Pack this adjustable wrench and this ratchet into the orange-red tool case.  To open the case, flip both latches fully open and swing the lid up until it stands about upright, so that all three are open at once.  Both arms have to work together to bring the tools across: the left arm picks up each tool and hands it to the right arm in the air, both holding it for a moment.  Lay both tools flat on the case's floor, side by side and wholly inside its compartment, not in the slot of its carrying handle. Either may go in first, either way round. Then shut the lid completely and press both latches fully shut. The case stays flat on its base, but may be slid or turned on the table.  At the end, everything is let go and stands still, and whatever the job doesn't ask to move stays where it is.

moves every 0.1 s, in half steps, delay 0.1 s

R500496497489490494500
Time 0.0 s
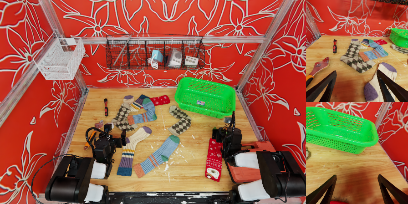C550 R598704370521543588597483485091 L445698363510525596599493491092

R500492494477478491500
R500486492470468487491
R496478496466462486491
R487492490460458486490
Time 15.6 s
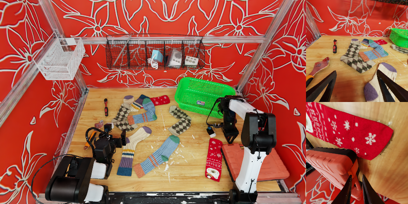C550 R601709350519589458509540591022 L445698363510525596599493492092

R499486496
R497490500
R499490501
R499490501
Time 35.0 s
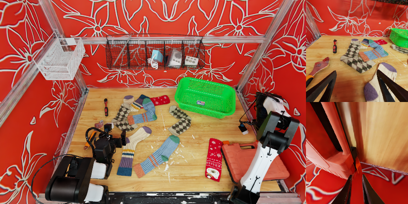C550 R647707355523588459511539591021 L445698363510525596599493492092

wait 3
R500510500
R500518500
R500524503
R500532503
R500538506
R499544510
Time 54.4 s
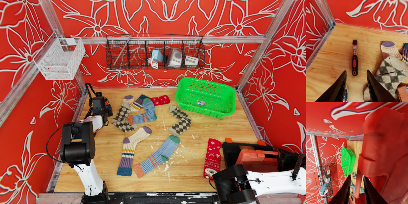C550 R630667318518556581506581442027 L420704403482564575597499524047

R527524470434516493500 L490506504
R528524466432516491500 L491494506
R528524461431518490500 L491494506
R530524453432518488500 L491494506
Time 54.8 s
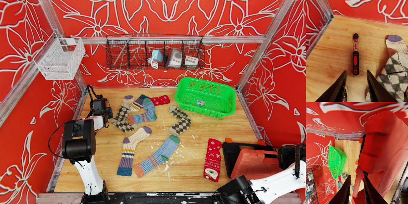C550 R629668318518575563510563423027 L419708403482567572597500524047

R531522432435520488500 L491494506
R533516414439518487500 L494494506
R530512403441516486500 L497496503
R526514395439512487500
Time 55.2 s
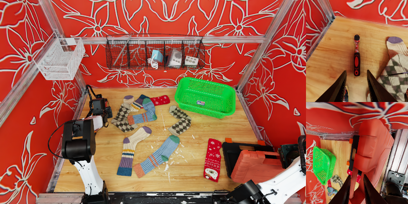C550 R630668313522587545509544411027 L418707403481566573597499525047

R523520412449510489500
R519522434459508493500
R516518456470504493500
R519512468476504493500
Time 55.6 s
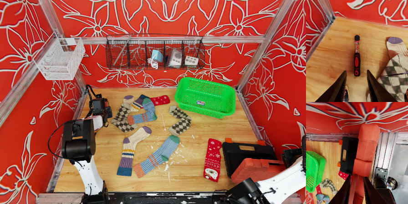C550 R631668305525592531508530405027 L418707403481566573597499525047

R516498476480504494509
R511482483482504493509
R511468486486504491506
R511464489489504491500
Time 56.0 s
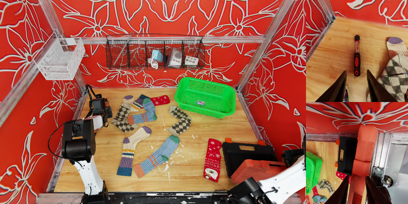C550 R631667304525593526508525404035 L418707403481566573597499525047

R511472486490508496500
R511482486489508497500
R511486486489506497500
R511486486489506497500
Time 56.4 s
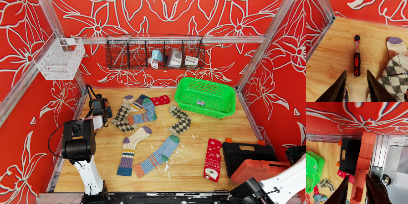C550 R631661304526593526509525403036 L418707403481566573597499525047

R513484487490506496500
R513484487490506496500
R511490489490506496500
R511496489490506496500
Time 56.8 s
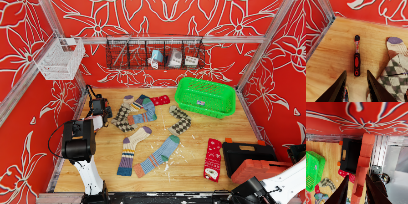C550 R632658304526593526509524403036 L418707403481566573597499525047

R511500489490506496500
R513502487490506496500
R514502489490506496500
R513500490493506496500
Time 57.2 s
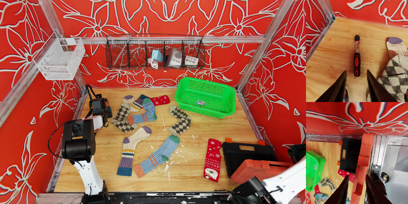C550 R632658303526593524508523403036 L418707403481566573597499525047

R510500493496504496500
R507498496
R506498500
R504498501
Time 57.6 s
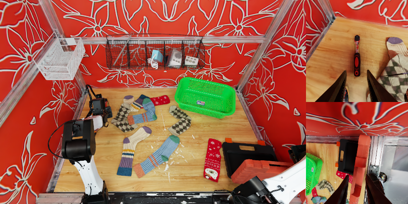C550 R632658302527594521507520402036 L418707403481566573597499525047

R504498501
R503498503
hold
hold
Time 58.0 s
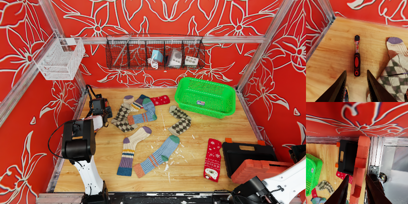C550 R633658302528594521506520402036 L418707403481566573597499525047

hold
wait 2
L500520508
L499532516
L499540518
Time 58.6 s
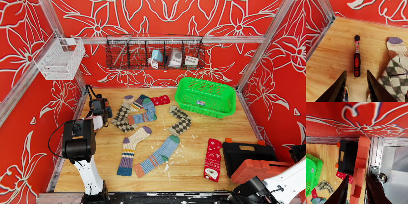C550 R633658302528594521506520402036 L418709404481566573597499526047

L500526517501502501500
L500508520
L499498521507502501500
L499502521507502501500
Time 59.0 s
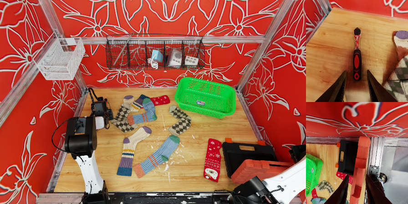C550 R633658302528594521506520402036 L418716404481568571597500526047

L499506518
L500508514
L500506514
L499504513
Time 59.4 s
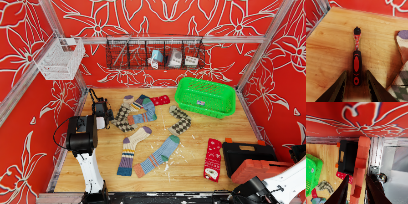C550 R633658302528594521506520402036 L418718406481567572597500526047

L500500511
L500500508
L500500506500502500460
L500500506499502501460
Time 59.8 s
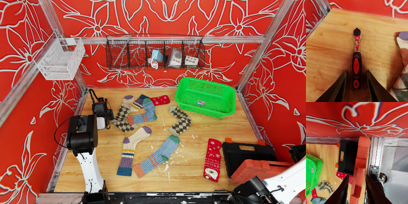C550 R633658302528594521506520402036 L418718407481565573597499526036

L501502504499502501475
L500502503499502501480
L501502501499502501480
L501502501497502500480
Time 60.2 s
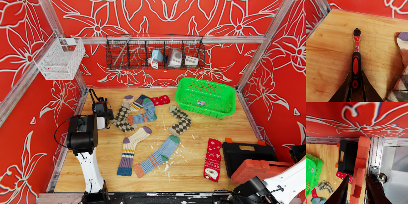C550 R633658302528594521506520402036 L418718407481565573597500525021

hold
hold
hold
L501502496
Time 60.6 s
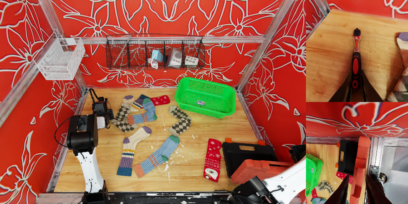C550 R633658302528594521506520402036 L418718408481565573597500525021

L500502497
L500502497
L499502496
L500502497
L500502497
L500502497
L500502497
L500502497
L500502497
L500502497
L500502497
L500502497
L500502497
hold
L500502497
hold
L500502497
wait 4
L500472497
L500442497
L500444497
L510422499
L516400504513500501490
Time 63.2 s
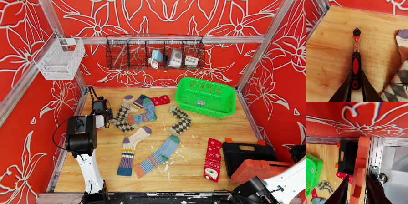C550 R633658302528594521506520402036 L418716405482570569597501525021

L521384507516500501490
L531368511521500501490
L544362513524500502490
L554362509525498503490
